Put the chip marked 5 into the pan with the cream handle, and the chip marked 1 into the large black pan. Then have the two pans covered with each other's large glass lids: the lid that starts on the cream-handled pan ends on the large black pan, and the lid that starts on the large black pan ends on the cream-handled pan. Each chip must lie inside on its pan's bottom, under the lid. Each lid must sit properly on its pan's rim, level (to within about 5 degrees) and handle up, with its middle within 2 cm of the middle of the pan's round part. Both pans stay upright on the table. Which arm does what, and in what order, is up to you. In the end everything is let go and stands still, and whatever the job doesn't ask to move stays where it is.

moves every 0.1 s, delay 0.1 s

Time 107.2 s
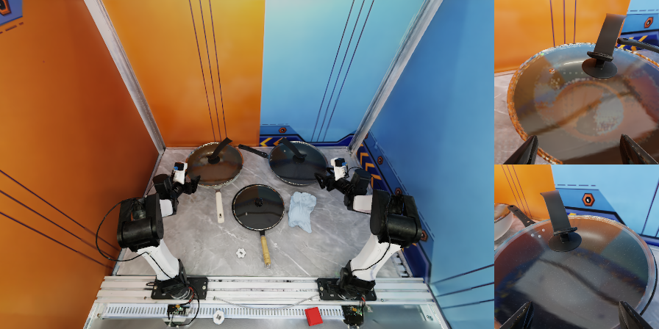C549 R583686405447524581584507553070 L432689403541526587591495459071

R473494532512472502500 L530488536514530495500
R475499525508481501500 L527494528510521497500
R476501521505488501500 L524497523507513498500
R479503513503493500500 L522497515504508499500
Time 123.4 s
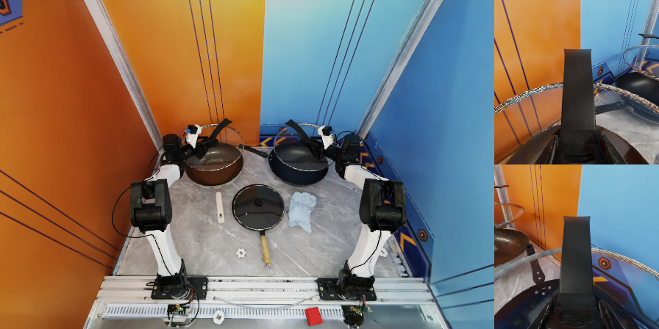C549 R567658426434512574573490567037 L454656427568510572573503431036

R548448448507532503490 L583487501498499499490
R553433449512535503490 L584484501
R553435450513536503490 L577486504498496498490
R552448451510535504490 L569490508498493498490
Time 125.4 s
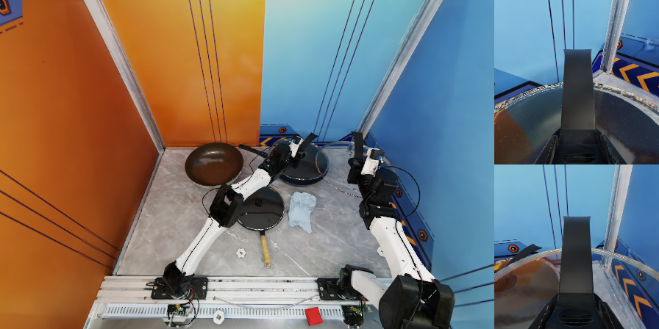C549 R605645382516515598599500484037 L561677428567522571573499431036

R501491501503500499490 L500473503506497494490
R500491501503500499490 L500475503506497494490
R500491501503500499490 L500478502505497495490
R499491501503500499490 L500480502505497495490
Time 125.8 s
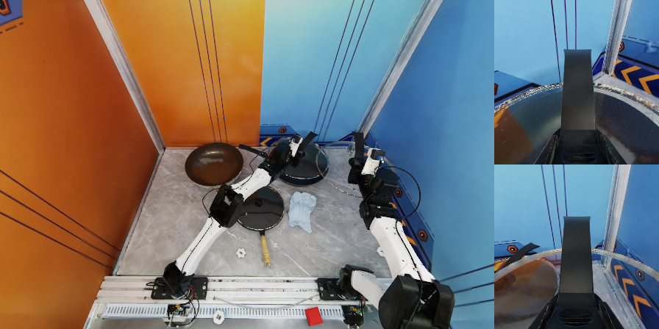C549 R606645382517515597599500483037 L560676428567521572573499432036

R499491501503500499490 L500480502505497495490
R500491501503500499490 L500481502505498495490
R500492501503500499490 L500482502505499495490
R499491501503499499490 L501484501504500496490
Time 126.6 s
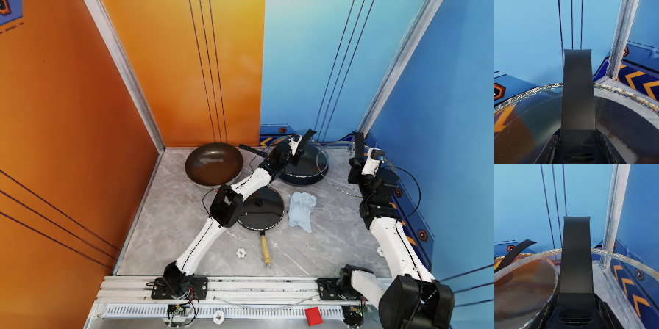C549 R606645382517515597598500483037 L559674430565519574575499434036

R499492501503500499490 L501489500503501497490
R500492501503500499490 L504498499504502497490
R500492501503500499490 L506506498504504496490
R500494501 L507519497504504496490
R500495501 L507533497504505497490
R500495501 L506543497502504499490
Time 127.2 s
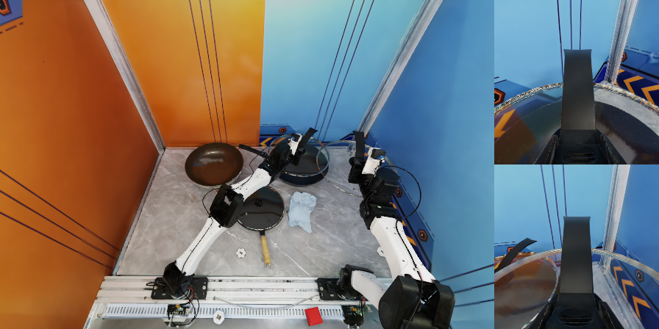C549 R606644382517514598598500483037 L560673430565515574575499434036

R501495501 L505547497500504500490
R500495501 L504544498
R500495501 L503538498
R500495501 L502530498
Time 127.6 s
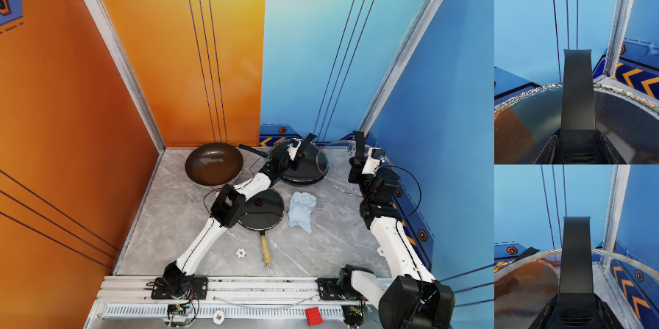C549 R606644382517514598598500483037 L561682429567515573574499432036

R500495501 L502523498
R500495501 L502517498
R500495501 L502517498
R501495501 L501518498
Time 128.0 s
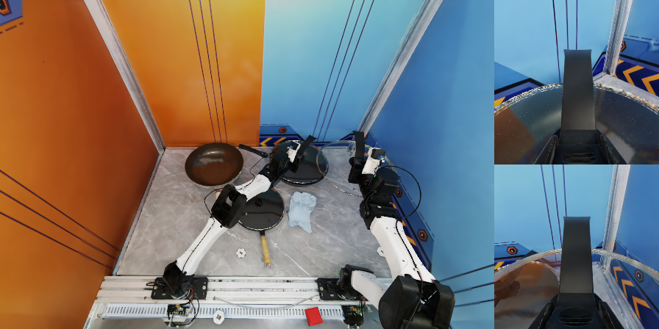C549 R606644382517514598598500483037 L561684429567514573573499432036

R500495501 L501520498
R500495501 L501519498500501500531
R500495501 L501514499501501500531
R500495501 L501512499499500500527
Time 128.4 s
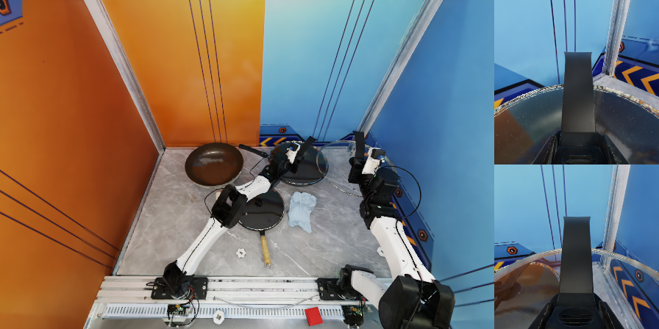C549 R606644382517514598598500483037 L561685429568512572573500431039

R500495501 L499536499491500507500
R500495501 L499548500487500511500
R501495501 L500551500486500512500
R501495501 L499551500486499512500
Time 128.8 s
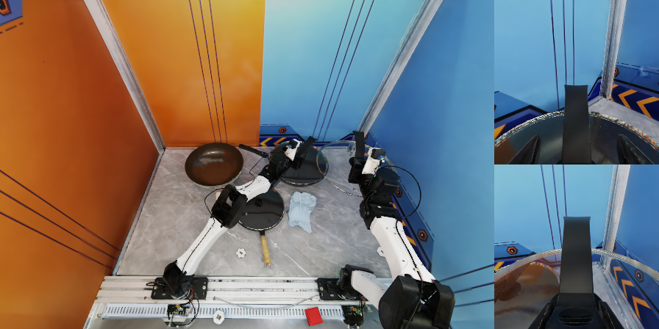C549 R606644382517514598598500483037 L562675429569496572572500431066

R500495501 L497548498487499512500
R500495501 L494543495488499511500
R500495501 L488530489488499511500
R500495501 L483507483490500510500
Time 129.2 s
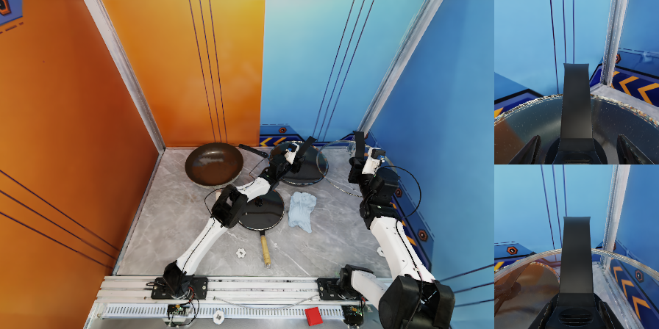C549 R606644382517514598598500483037 L561685428569505572572499431066

R500495501 L474483474490500510500
R500495501 L467472467491500510500
R501494501 L460470454489501513492
R500494500 L455473444487502516492
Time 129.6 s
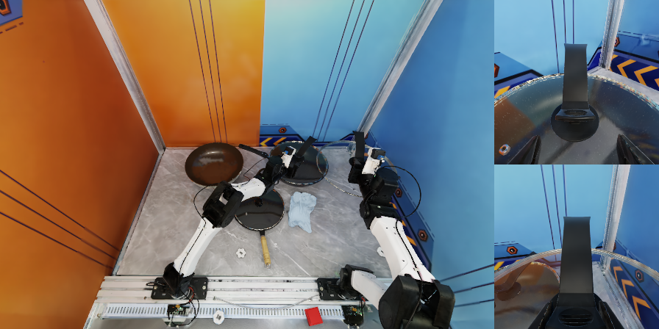C549 R606644382517514598598500483037 L554685421568516571572499431066

R500494500 L453488436483503520495
R500494500503500500490 L453504432481505525500
R500493500503500500490 L452519429478506528500
R500494500503500500490 L452530423476507531500
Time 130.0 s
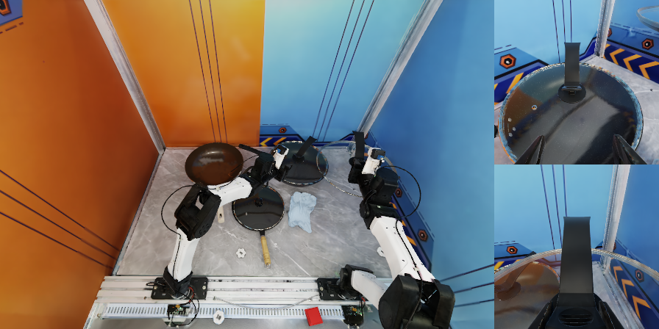C549 R606644382517514597598500483037 L538670401567532567571500430059

R500494500503500500490 L451535419474508532500
R500494500503500500490 L448534417474508533500
R500494500 L445533416474508533500
R500493500503500500490 L441533414474507534500
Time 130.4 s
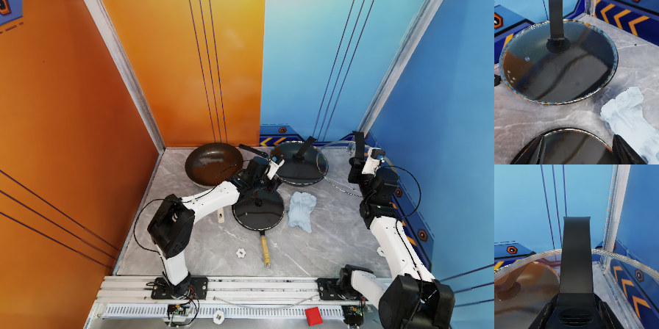C549 R606644382517514597598500483037 L527671380561556555566502425059

R500494500 L438533412473507535500
R500494500 L435533410473507535500
R500494500 L432532410473507536500
R500494500 L428532410473507536500
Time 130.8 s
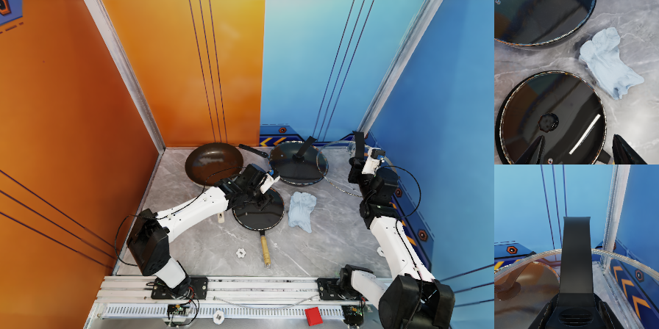C549 R606644382517514597598500483037 L515673358550577538560501420059

R500494500 L428540413473506538500
R500494500 L427548415473505539500
R500494500 L435558430476503538500
R500494500 L443560445479501535500
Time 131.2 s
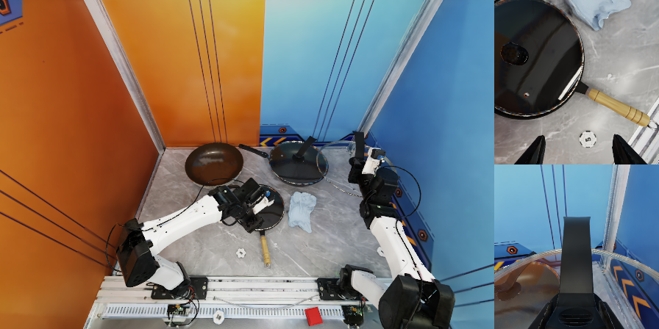C549 R606644382517514597598500483037 L502682335531594517553498415059

R500494500 L453551462484499529500
R500494500 L461544472487498525500
R500494500503500499490 L467533478490498520500
R500494500503500499490 L472524482492499517500
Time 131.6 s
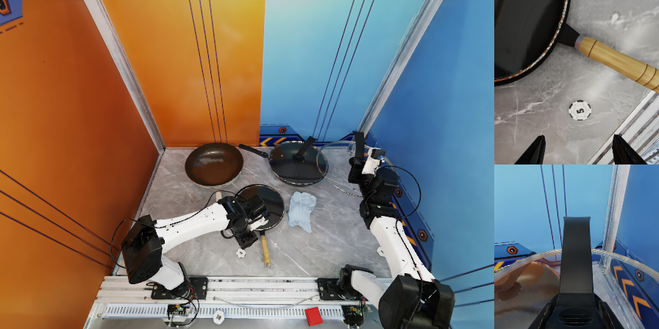C549 R606644382517514597598500483037 L494696325512599504553497415059

R500494500 L476514486494500514500
R500494500503500499490 L477509488495500513500
R500494500 L476507488495500512500
R500494500503500499490 L476507488495500513500
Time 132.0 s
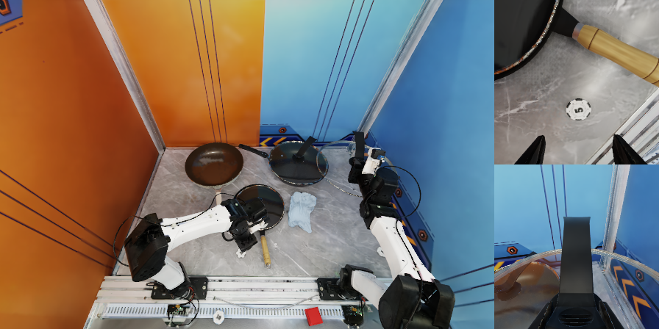C549 R606644382517514597598500483037 L493699324510600503553497415059

R500494500 L476507488495500513500
R500494500 L476507488495500513500
R500494500 L477506488495500512500
R500494500 L479504489495500510500
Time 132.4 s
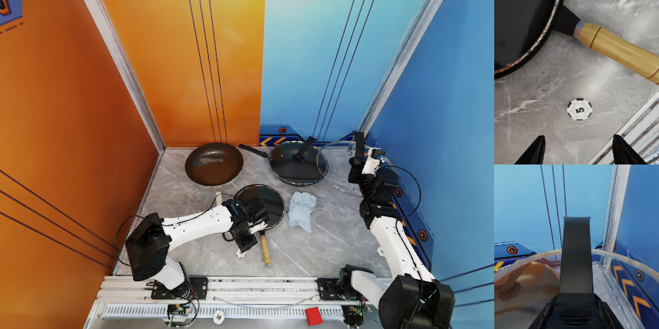C549 R606644382517514597598500483037 L493700324507600503553498415059

R500494500 L482502491496500508500
R500494500 L487501493497500506500
R500493500503500499490 L491501495498500504500
R500492501503500499490 L495500497
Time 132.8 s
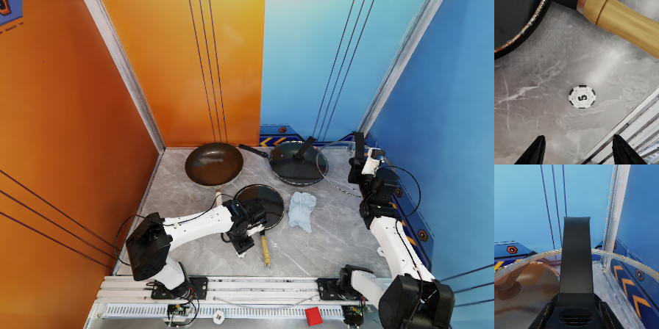C549 R606645382517515597598500483037 L489700322501600500553500415058

R500492501503500499490 L498500498
R500492501503500499490
R500492501503500499490
R501492501503500499490
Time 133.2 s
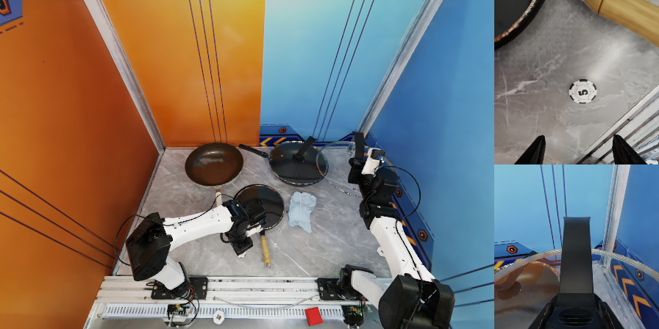C549 R606645382517515597598500483037 L487701321499600499553500415058

R501492501503500499490 L502509499
R500492501503500499490 L504518497
R500492501503500499490 L505531496
R500492501503500499490 L508539498
R501492501503500499490 L510536501502499497500
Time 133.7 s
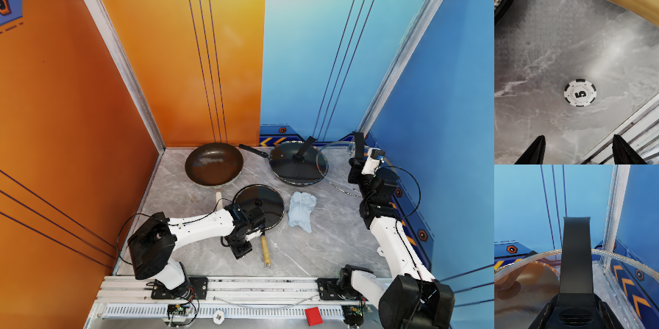C549 R606645382517515597598500483037 L486707319496600497553500415058

R500492501503500500490 L512529505502499495500
R500492501503500500490 L514520507503499494500
R500492501503500500490 L512515507503499494500
R500492501503500500490 L510512506502499496500
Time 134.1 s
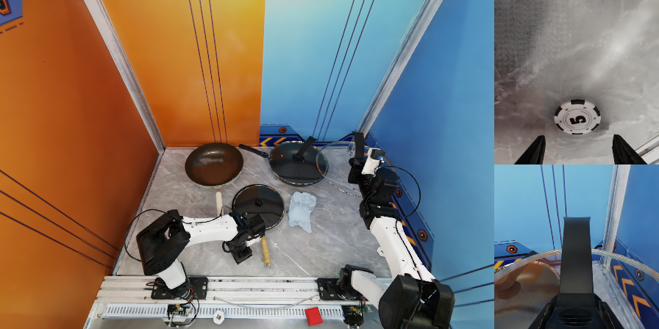C549 R606645382517515597598500483037 L486717318496600497553500415058

R500492501503500500490 L508511505502500496500
R500492501503500500490 L508507504501500497500
R500492501503500500490 L506504504
R500492501503500500490 L504503503
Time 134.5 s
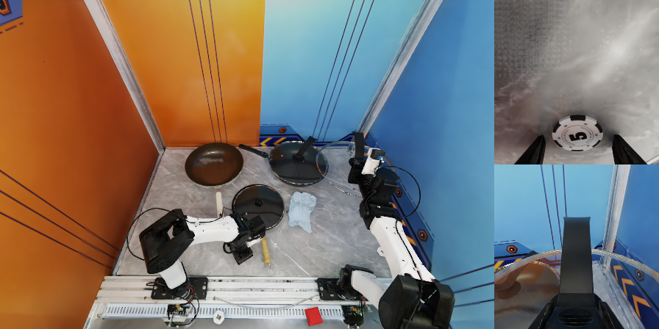C549 R606645382517515597598500483037 L487719319497600498553500415058

R500492501503500499490 L504503502
R501492501503500499490 L504503502
R501492500503500499490 L504503502
R500492501503500500490 L504503502
R500492501503500500490 L504503503
R500492501503500499490 L506499503
R501493500503500499490 L507496504
R500494500 L508497505
R500494500 L510498506
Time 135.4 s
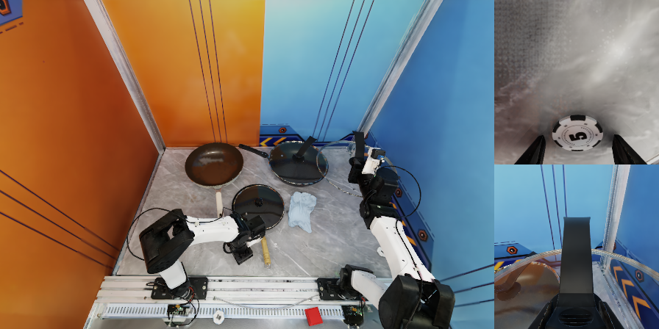C549 R606644382517514598598500483037 L487719319497600498553500415058

R500494500 L510500506
R500495500 L509502505
R500495500 L508502505501500497500
R500495501 L508502505501500497500
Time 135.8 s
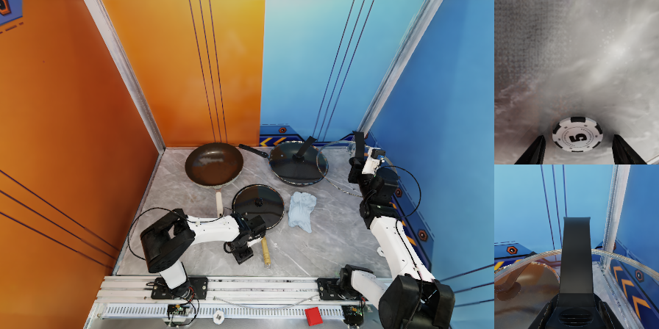C549 R606644382517514598598500483037 L487719319497600498553500415058

R500494500 L507502504
R500495500 L507502504
R500495500 L507502504
R500494500 L507502504
R500495500 L507502504
R500494500 L507502504
R500495501 L507502504501500498475
R500495501 L507502504501500498475
R500494500 L506502503500500498486
R500495500 L505502502500500498495
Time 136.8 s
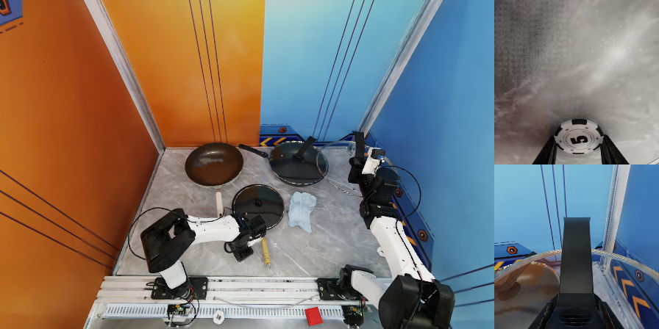C549 R606644382517514598598500483037 L488719319497600498553500415038

R500494500 L505502502500500498495
R500494501 L505502502500500498495
R500494501 L505502502500500498505
R500494500 L505502502
R500494501 L505493502
R500494501 L505485502501500497500
R500494500 L505465503502500494500
R500495500 L506446504504500492500
R500494501 L506421503505500490500
R500495501 L504408502506500489500
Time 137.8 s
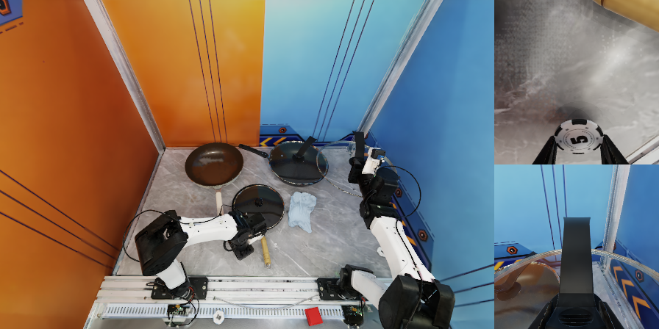C549 R606644382517514598598500483037 L490711320501600501553500415038

R500494500 L494408509506497490500
R500494501 L484414515505495492500
R500494501 L470439537504489495500
R500494500 L462460555504484495500
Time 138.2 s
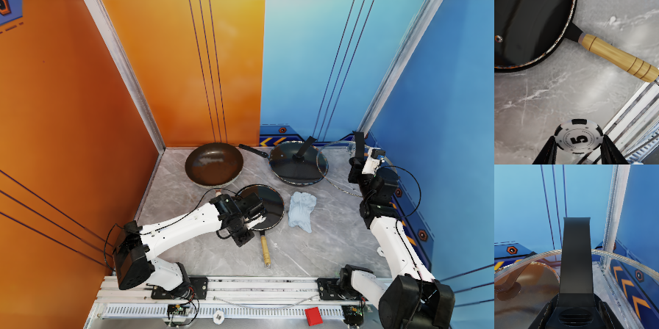C549 R606644382517514598598500483037 L491684326515598510557500418038

R500494500 L458478567505482495500
R500494501 L462485571506483494500
R500494501 L470488575506485494500
R500494500 L475490580507485493500
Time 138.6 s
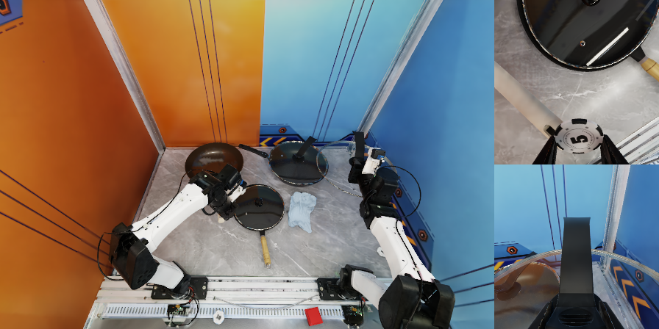C549 R606644382517514598598500483037 L476678347513598517577501436038

R500494500 L476492582508485493500
R500495501 L475495583508484494500
R500495501 L474498583506484495500
R500494500 L473502584505483497500
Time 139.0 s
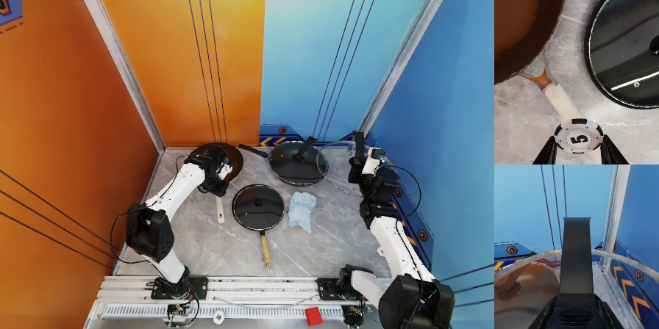C549 R606644382517514598598500483037 L466680372511597522589501454038

R500494501 L472506583503482498500
R500495501 L470508581502480499500
R500495500 L473507568501482499500
R500494500 L474505554500483500500
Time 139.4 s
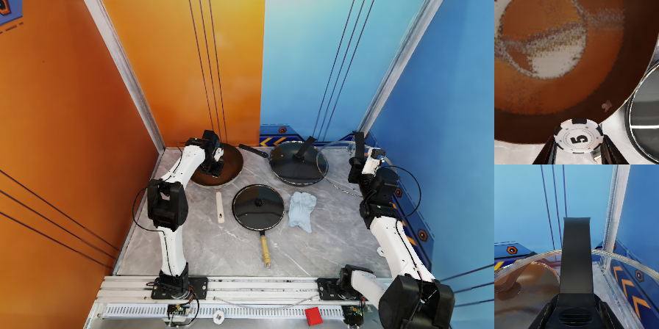C549 R606644382517514598598500483037 L459685397508597524595500469038

R500494500 L479501534499487500500
R500494501 L483498523499490500500
R500494501 L488496509498493501500
R500494500 L491495502499496501500
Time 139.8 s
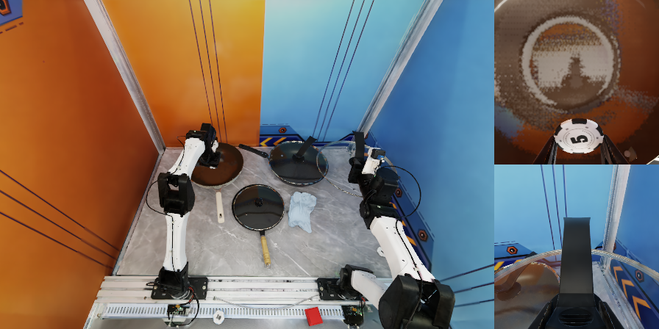C549 R606644382517514598598500483037 L453689413505597525599500483038

R500494500 L493495498499497501500
R500494500 L494495499
R500494501 L494494500
R500494501 L494494502
